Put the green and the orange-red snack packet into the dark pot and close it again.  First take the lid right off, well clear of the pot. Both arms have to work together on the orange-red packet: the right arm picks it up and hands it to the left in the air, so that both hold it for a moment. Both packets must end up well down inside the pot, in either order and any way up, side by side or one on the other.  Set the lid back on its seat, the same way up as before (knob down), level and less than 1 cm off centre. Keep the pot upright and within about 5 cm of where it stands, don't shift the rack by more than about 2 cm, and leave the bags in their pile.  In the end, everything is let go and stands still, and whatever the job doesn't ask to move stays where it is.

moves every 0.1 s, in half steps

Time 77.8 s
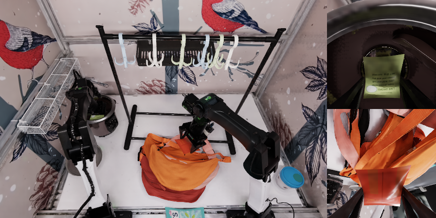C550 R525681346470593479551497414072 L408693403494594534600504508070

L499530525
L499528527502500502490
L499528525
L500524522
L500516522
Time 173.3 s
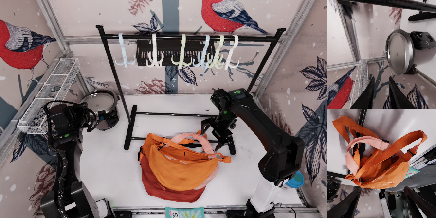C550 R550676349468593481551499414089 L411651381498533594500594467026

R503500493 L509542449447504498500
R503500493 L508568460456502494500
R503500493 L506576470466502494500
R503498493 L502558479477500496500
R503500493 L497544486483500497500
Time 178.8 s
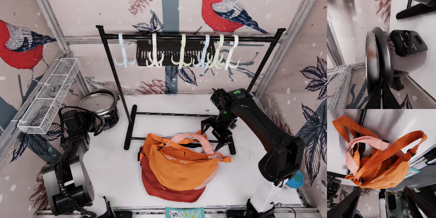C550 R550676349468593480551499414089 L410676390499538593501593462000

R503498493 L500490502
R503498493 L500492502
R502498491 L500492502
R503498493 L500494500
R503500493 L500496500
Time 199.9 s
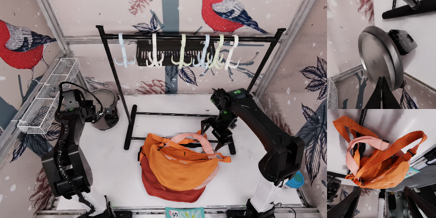C550 R550676349468593481551499414089 L410674394499568573500573432000

R503500493 L500478467493500497500
R502500491 L500478457494500499500
R503500493 L502476457
R503500493 L500476457
R503500493 L500480469
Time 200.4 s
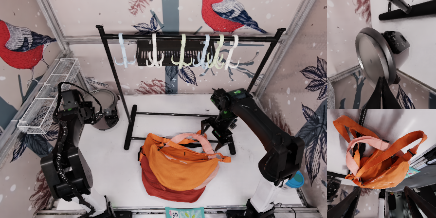C550 R550676349468593481551499414089 L411674391500571570501570429000

R503500493 L500482478
R503500493 L499486484
R502500491 L499490486
R503500493 L500494488
R503500493 L500498488
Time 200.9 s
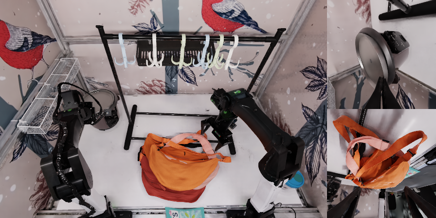C550 R550676349468593481551499414089 L411674390499571571501571429000

R502500491 L500502490
R502500491 L500504492
R503500493 L500508492
R503500493 L500512492
R503500493 L500514492
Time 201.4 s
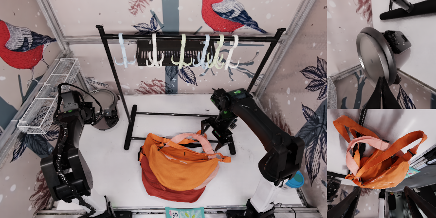C550 R550676349468593481551499414089 L411674391499569572500572431000

R503500493 L500518492
R503500493 L500520490493500497500
R503500493 L500524490493500497500
R503500493 L500526490491500498500
R502500491 L502528491491500498500
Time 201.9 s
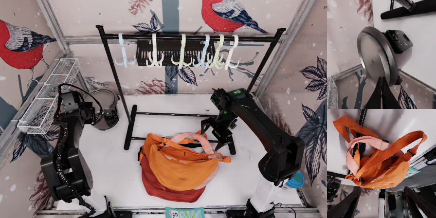C550 R550676349468593481551499414089 L411674392499568573500573432000

R502500491 L500530490491500498500
R503500493 L500534490491500498500
R503500493 L500532490489500496500
R502500491 L499534486489500496500
R502500491 L501532485487500496500
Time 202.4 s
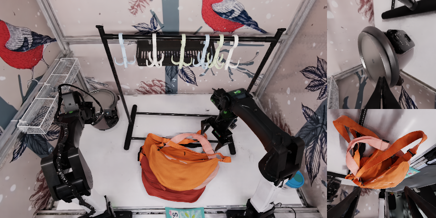C550 R550676349468593481551499414089 L410674392498567574499574433000

R503500493 L501534485487500496500
R503500493 L501532485487500496500
R503500493 L501532484487500496500
R502500491 L501532484487500496500
R502500491 L501532485487500496500
R503500493 L501532485487500496500
R503500493 L501532485487500496500
R503500493 L501532485487500496500
R503500493 L501532484487500496500
R503500493 L501532484487500496500
R503500493 L501532485487500496500
R502500491 L501532485487500496500
R502500491 L501532484487500496500
R503500493 L501532484487500496500
R505500493 L501532485487500496500
R503500493 L501532485487500496500
R503500493 L501532485487500496500
R503500493 L501532485487500496500
R503500493 L501532484487500496500
R503500493 L501532484487500496500
R503500493 L501532485487500496500
R502500491 L501532485487500496500
R503500493 L502528487489500496500
R503500493 L500524490491500498500
R503500493 L500518492493500497500
R502500491 L501510496496500499500
R503500493 L502504498
R503500493 L500496500500500500500
R503500493 L500486498
R503500493 L500476498
R505500493 L500466492500500500514
R503500493 L501454485502500500507
R503500493 L503442465510500500521
R503500493 L504434446514500499515
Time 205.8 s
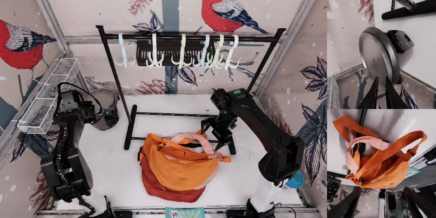C550 R550676349468593481551499414089 L411672391499568574500574432018

R503500493 L509422429520500500532
R502500491 L506416426524502499522
R503500493 L506408438529504501526
R503500493 L509402449533504502516
R502500491 L511418471527506503508
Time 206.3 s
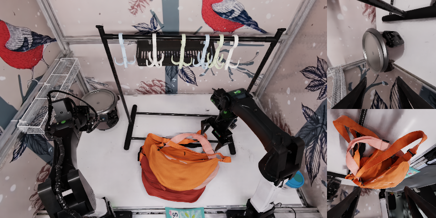C550 R550676349468593481551499414089 L411666377498564577503577436060

R503500493 L509434486523506502500
R503500493 L506444499519506502500
R502500491 L504448499517506503500
R503500493 L502448500517504505500
R503500493 L502448500517504505500
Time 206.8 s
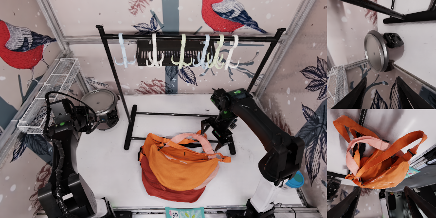C550 R550676349468593481551499414089 L412664376500562578503578438060

R503500493 L502448500517504505500
R503500493 L500454502515504505500
R503500493 L499466506511502506500
R502500491 L498480509507502505500
R503500493 L497488507
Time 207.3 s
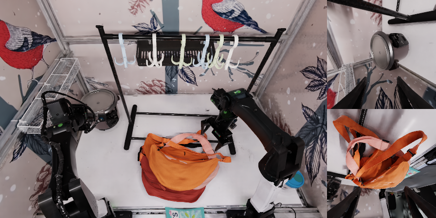C550 R550676349468593481551499414089 L412659376500557582501582443060

R503500493 L499494504
R503500493
R503500493
R503500493
R503500493
R503500493
R503500493
R503500493
R503500493
R502500491
R503500493
R503500493
R503500493
R505500493
R503500493 L495518507498498500482
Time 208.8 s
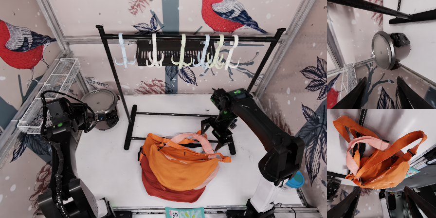C550 R550676349468593481551499414089 L412658377500556583500583444056

R502500491 L492532514498498500482
R503500493 L486550521496498501467
R503500493 L482566524494498499476
R502500491 L482572522492498500469
R503500493 L485564519494498501481
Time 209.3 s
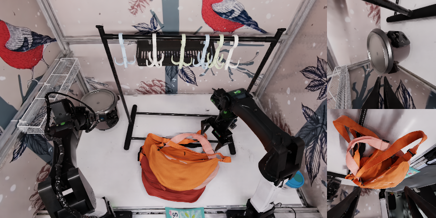C550 R550676349468593481551499414089 L410666381501559581501581441003

R503500493 L490544512498498502495
R503500493 L494536509
R503500493 L495534507
R503500493 L495532505
R503500493 L496534503
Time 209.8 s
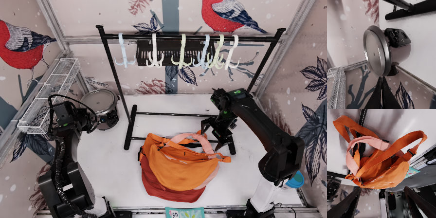C550 R550676349468593481551499414089 L408670383500558582500582442000

R503500493 L499532504
R503500493 L500530502
R503500493 L501530504
R503500493 L503530506
R502500491 L503528507
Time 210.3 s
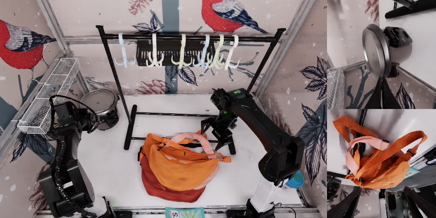C550 R550676349468593481551499414089 L408672385499557582500582443000

R502500491 L503528507494498499500
R503500493 L503524504495498497500
R503500493 L502518502
R503500493 L502512500
R503500493 L502510500
R503500493 L502510498
R503500493 L502512498
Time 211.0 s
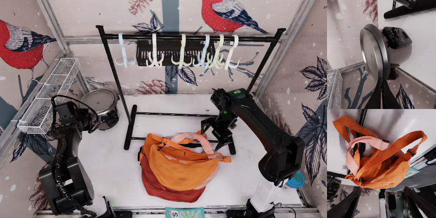C550 R550676349468593481551499414089 L408674386500558581500581442000

R503500493 L502512498
R503500493 L502512498
R503500493 L502512498
R503500493 L502510498
R503500493 L502506498
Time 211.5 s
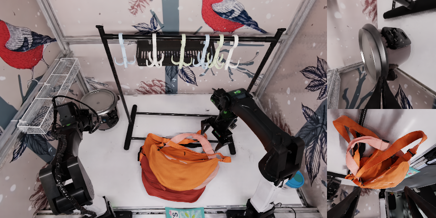C550 R550676349468593481551499414089 L408675386500559581501581441000

R503500493
R503500493
R503500493
R503500493
R503498493
R503498493
R503498493
R503498493
R503498493
R503498493
R503498493
R503498493
R503498493
R503498493
R503498493 L500496502
R503500493 L500496502
R503500493 L501494504
R503498493 L499492504
R503498493 L497492507
R503498493 L498492511
R503498493 L496492513
R503498493 L497492515
R503498493 L495490515
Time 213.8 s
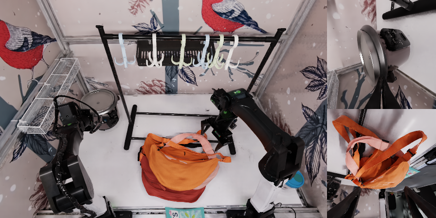C550 R550676349468593480551499414089 L409676387500560580501580440000

R503498493 L495490515
R503498493 L495488515
R503500493 L495488515
R503498493 L493488516
R503498493 L493488518
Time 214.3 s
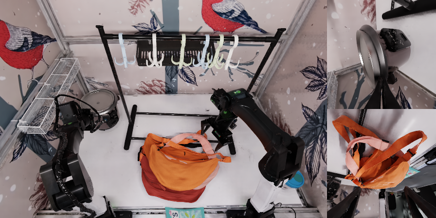C550 R550676349468593480551499414089 L409677387500560580501580440000

R503500493 L493486518
R503500493 L495484517
R503498493 L495482515
R503498493 L494482513
R503498493 L494480513
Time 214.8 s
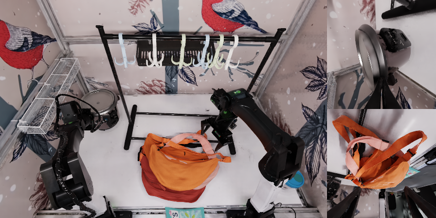C550 R550676349468593480551499414089 L409678388500561579502579439000

R503498493 L494480513
R503498493 L496482511
R503500493 L497488507
R503500493 L499494504
R502500491
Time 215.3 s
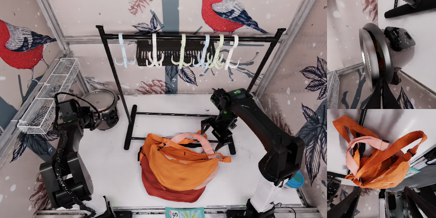C550 R550676349468593481551499414089 L408676390500559580502580441000

R502500491
R503500493
R502500491
R502500491
R503500493
R503500493
R503500493
R503500493
R502500491
R502500491
R503500493
R503500493
R503500493
R503500493
R503500493
R503500493
R503500493
R503500493 L501500494
R503500493 L500500490
R502500491 L501498484
R503500493 L501498475
R503500493 L502490469492500502514
R503500493 L503484463486500501506
R503500493 L505478460476502501505
R502500491 L503470463470500502500
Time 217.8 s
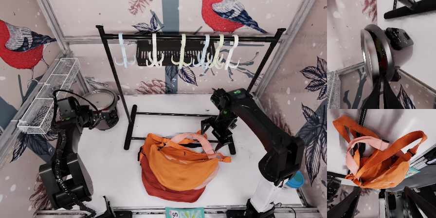C550 R550676349468593481551499414089 L408671388499562578501578438005

R503500493 L504482471457500500514
R503500493 L508508478445500498513
R503500493 L510538476448502496507
R503500493 L510552468446500496513
R503500493 L509550464448500496513
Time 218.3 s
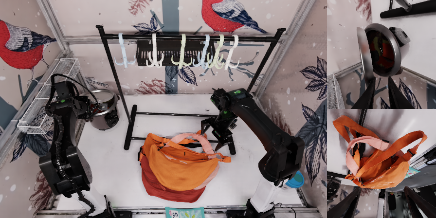C550 R550676349468593481551499414089 L408666390498574567501567426024

R503500493 L510532478451502497507
R503500493 L511526482451502497510
R503500493 L512530475448502496510
R503500493 L510534468452502495505
R503500493 L510540457460502495500
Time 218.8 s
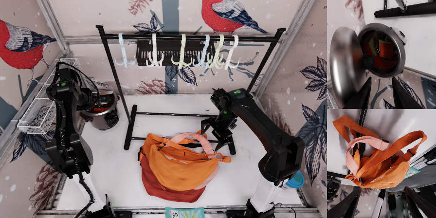C550 R550676349468593481551499414089 L408665395498586551501551414040

R503500493 L511540451469502496500
R503500493 L510534455475502497500
R503500493 L508528466481502498500
R503500493 L508526470483504497500
R503500493 L507522474485504497500
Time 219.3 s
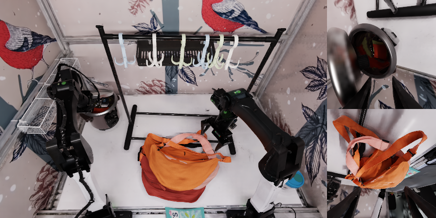C550 R550676349468593481551499414089 L409667391499590543501543410040

R503500493 L504518481489502498500
R502500491 L504512489493500497500
R503500493 L501508496
R503500493
R503500493
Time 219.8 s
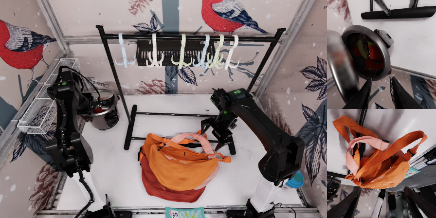C550 R550676349468593481551499414089 L410669388500592539501539408040

R503500493 L499498504
R502500491 L499498504
R503500493 L499498504
R503500493 L499498504
R503500493 L499498504
R503500493 L499498504
R503500493 L499498504
R503500493 L499498504
R503500493 L499498504
R503500493 L498498502
R503500493 L499498504
R503500493 L499498504
R503500493 L499498504
R503500493
R503500493 L501502504
R503500493 L500506502
R502500491 L500514500
R502500491 L502518498
R503500493 L501514496
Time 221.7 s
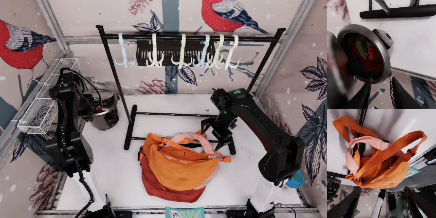C550 R550676349468593481551499414089 L410672389500592539501539408040

R503500493 L501508496
R503500493 L501504496
R503500493 L503498493
R503500493 L503490493
R503500493 L501484494
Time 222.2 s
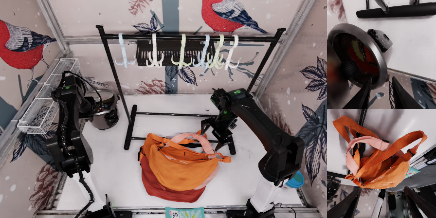C550 R550676349468593481551499414089 L410677389501593538501538407040

R503500493 L501480494
R503500493 L501480494
R503500493 L503480493
R503500493 L503480493
R503500493 L503482493
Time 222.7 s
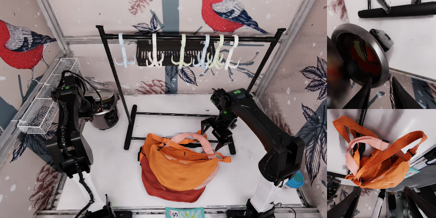C550 R550676349468593481551499414089 L409676389500592539501539408040

R503500493 L502488491
R503498493 L502494491
R503498493 L502498491
R503498493 L503502493
R503498493 L501504494
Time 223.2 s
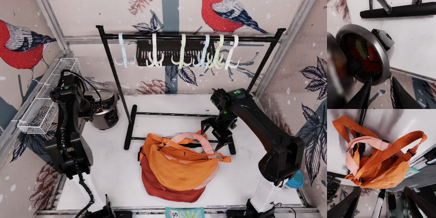C550 R550676349468593480551499414089 L410674389500591541501541409040

R503498493 L501504494
R503498493 L501504494
R503498493 L501502496
R503498493
R503498493
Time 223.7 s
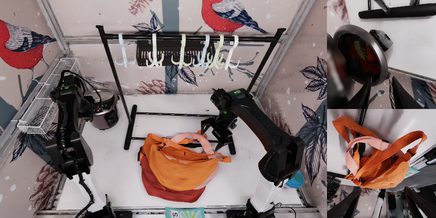C550 R550676349468593480551499414089 L410674388500592540501540408040

R503498493
R503498493
R503498493
R503498493
R503498493
R502498491
R502498491
R503498493
R503500493 L500498500
R503498493 L500498498
R503500493 L501500494
R503498493 L500500492
R503498493 L500502492
R502500491 L499504494
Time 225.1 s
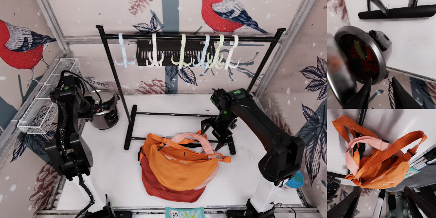C550 R550676349468593480551499414089 L410674387500592540501540408040

R503498493 L499510496
R503500493 L500512498
R503500493 L498512500
R503498493 L496510503
R502500491 L495508507
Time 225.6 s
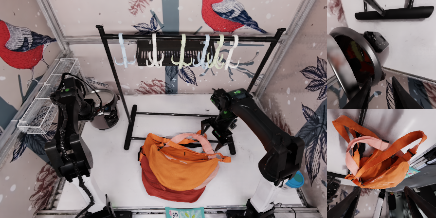C550 R550676349468593480551499414089 L411676385501593538502538407040

R503498493 L495506507
R503500493 L494504509505502503500
R503500493 L494502509505502503500
R503500493 L494500509505502503500
R503500493 L494500511505502503500
R502500491 L494500509505502503500
